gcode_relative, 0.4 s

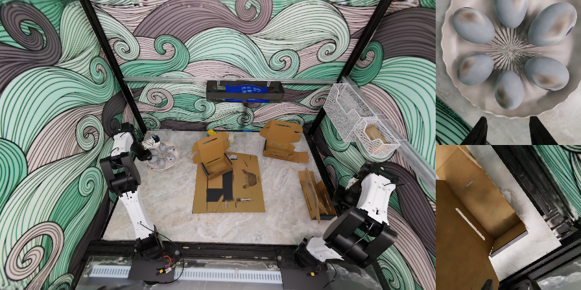R 171 -450 155, 0 2 -100, -60 -80 -1, 39. L 452 459 87, 28 -12 -95, -72 -68 -13, 45. Camera -139 30 882, 65 4 -76, 5 -100 -1

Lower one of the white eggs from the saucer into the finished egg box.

T1 G91 G1 X0.0 Y-1.2 Z-2.0 A-0.3 B0.2 C-0.9 S40.0
T2 G91 G1 X5.5 Y10.8 Z-0.9 A0.2 B0.5 C-2.0 S58.2
